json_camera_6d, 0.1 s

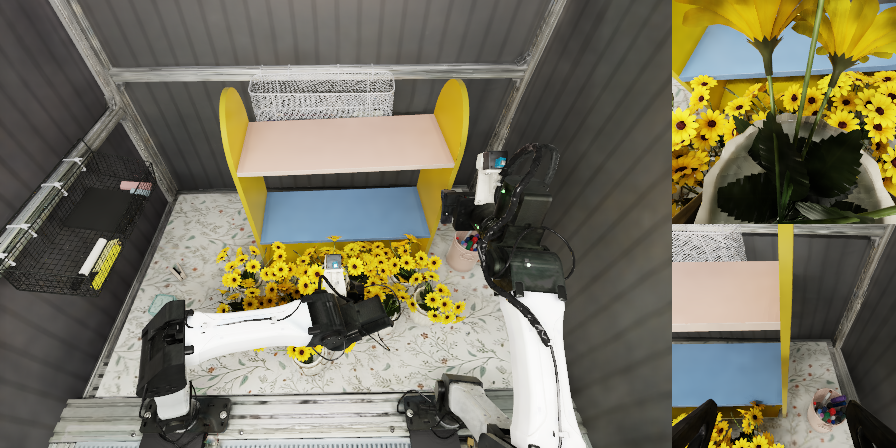R 269 -60 648, 0 -51 86, 100 -2 0, 92. L -12 147 755, -8 -31 95, 100 -1 8, 89. Camera 879, -2 -63 -78
{"right": {"position": [0.269, -0.060, 0.648], "rotation": [-0.017, -0.860, -0.510, 1.000, -0.017, -0.005], "gripper": 0.092}, "left": {"position": [-0.012, 0.147, 0.755], "rotation": [0.016, -0.951, -0.310, 0.997, -0.010, 0.082], "gripper": 0.089}}

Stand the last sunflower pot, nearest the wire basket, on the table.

{"right": {"position": [0.265, -0.058, 0.644], "rotation": [-0.028, -0.867, -0.497, 0.999, -0.042, 0.018], "gripper": 0.092}, "left": {"position": [-0.018, 0.142, 0.739], "rotation": [-0.029, -0.939, -0.343, 0.998, -0.046, 0.041], "gripper": 0.072}}
